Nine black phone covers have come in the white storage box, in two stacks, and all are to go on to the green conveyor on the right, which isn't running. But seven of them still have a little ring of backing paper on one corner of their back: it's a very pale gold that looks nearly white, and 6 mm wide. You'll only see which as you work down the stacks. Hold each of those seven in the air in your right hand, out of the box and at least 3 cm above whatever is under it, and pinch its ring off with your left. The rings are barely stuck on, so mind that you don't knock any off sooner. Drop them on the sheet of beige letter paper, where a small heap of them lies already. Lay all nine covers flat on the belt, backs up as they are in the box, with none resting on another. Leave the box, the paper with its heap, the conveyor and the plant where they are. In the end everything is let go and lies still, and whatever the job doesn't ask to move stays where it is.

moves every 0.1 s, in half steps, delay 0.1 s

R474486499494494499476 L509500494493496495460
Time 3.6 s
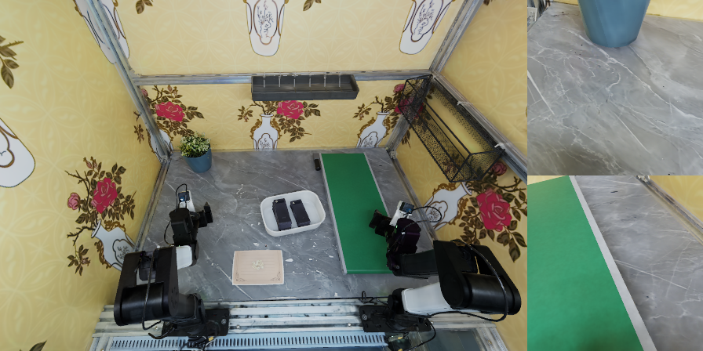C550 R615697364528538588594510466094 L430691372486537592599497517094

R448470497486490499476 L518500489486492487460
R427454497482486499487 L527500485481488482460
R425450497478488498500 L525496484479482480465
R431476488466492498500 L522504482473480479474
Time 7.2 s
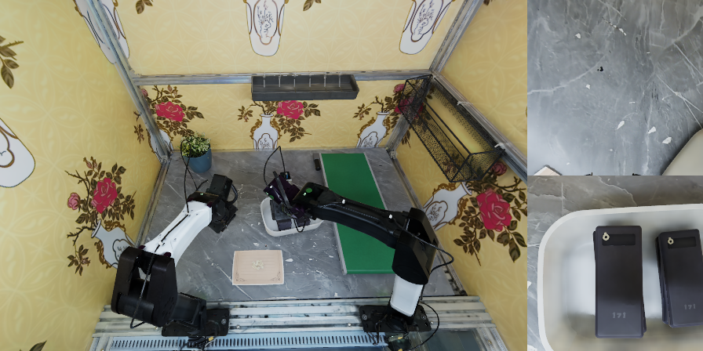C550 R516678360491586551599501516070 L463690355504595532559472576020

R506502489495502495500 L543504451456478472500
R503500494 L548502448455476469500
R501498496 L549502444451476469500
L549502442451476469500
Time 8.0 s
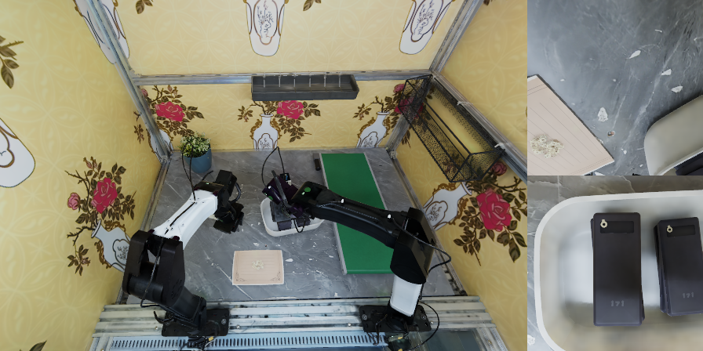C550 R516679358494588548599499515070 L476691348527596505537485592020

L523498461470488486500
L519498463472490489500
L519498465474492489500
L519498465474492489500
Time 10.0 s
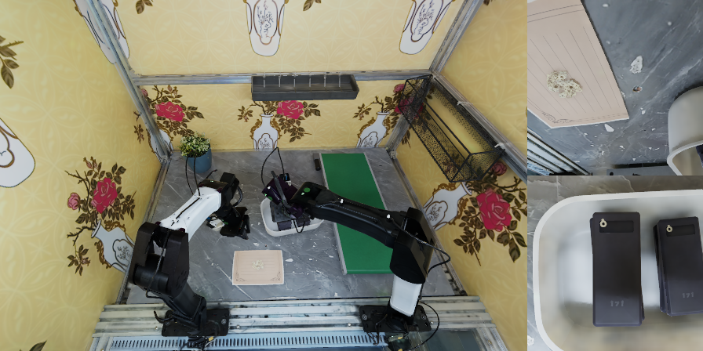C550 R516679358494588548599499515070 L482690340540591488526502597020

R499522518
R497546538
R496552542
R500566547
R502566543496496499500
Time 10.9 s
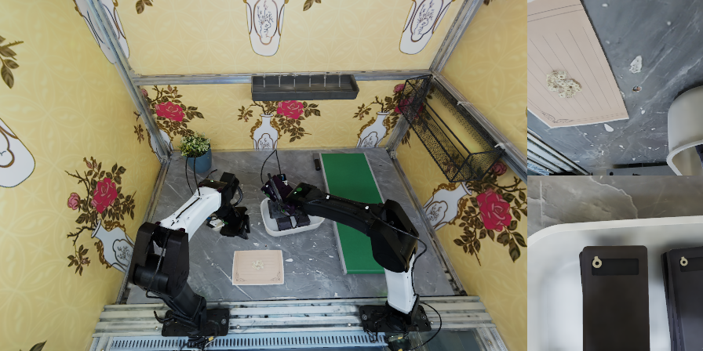C550 R515692369494587549599498515070 L482690341540591488526502597020

R498542510
R503544507496496501500
R505540505494496501500
R506536503494496501500
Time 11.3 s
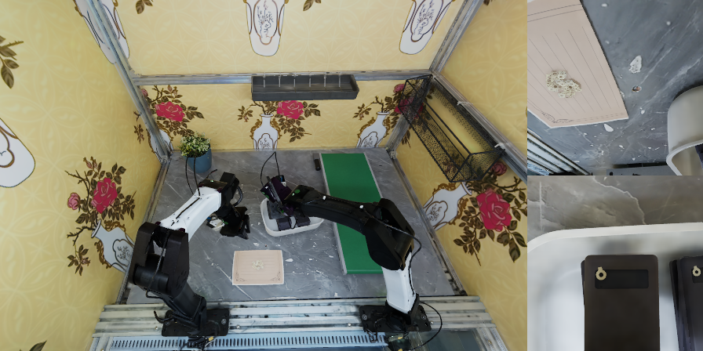C550 R514695370494587549599499515070 L482690341540591488526501597020

R503532507
R503534505
R506534503494498499500
R506530499494498499500
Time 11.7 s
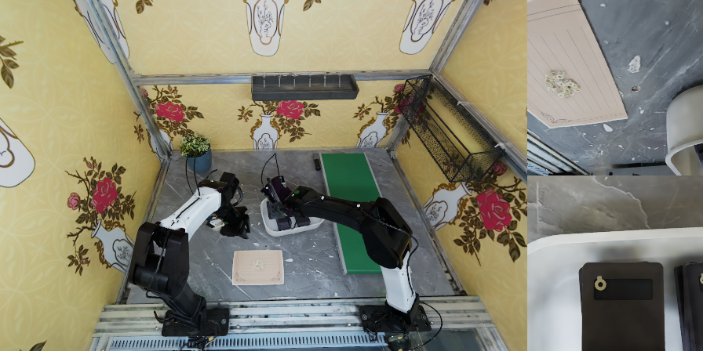C550 R513698372493587550599499516070 L483690341540591488526501597020

R509524497494498499500
R509520496494498499500
R509520496494498499500
R509520496494498499500
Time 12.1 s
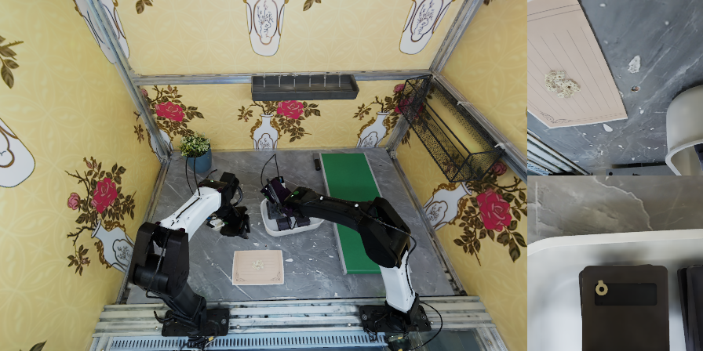C550 R513699372493586550599499516070 L483690341540591488526501597020

R511520494494498499500
R509516496494498499500
R505510497
hold
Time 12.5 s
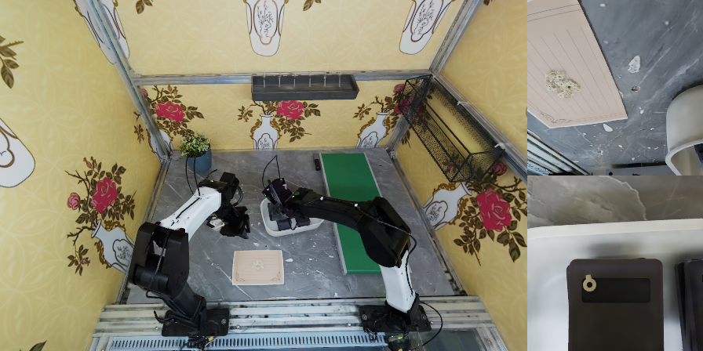C550 R515701372493587548599499516070 L483690341540591488526501597020

hold
hold
hold
hold
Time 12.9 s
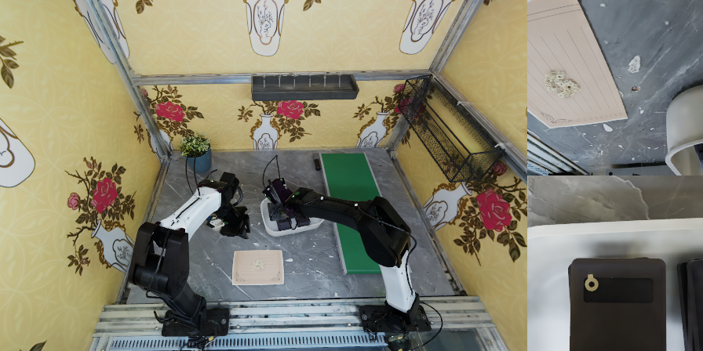C550 R514701372492588547599500517070 L483690341540591488526501597020

R500500500500500498460
R500500500500500498460
R500500500500500498460
R500500500500500500460
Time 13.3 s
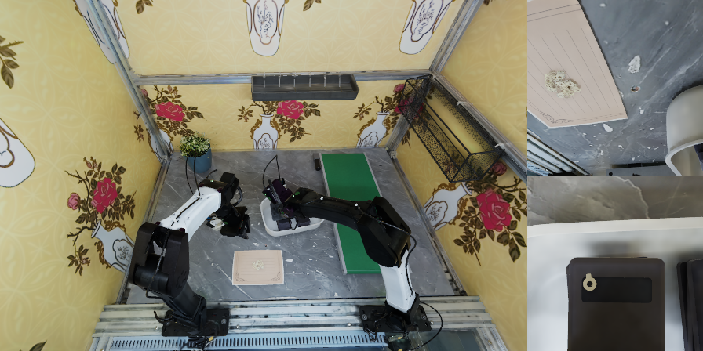C550 R514701372492588547599500517047 L483690341540591488526501597020

R500486500500500500460
R500474500500500500460
R501448486 L513490504497500491500
R501422474500502500490 L528482511495500481500
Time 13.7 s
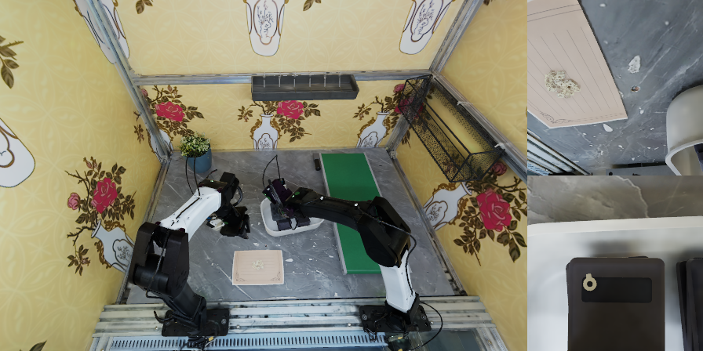C550 R515701371493588546599499517047 L483690341540591488526501597020

R501404470 L538476513492500474500
R503406448505510505490 L545478510487500469500
R503416427509516508490 L546480506483500469500
R508434412507520505490 L548476507484500467500
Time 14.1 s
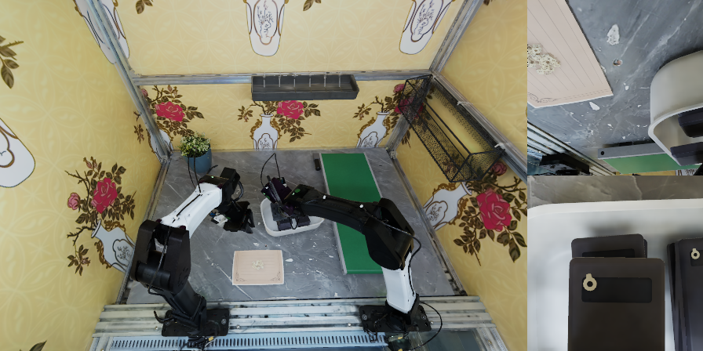C550 R515695366495589545599497516047 L487686344549586489526498597020

R515458405506524503490 L550474507484500467500
R521468408504526501490 L550472505484500465500
R524470411506528503490 L550472505482500464500
R524466413508530503490 L559478500482500466500
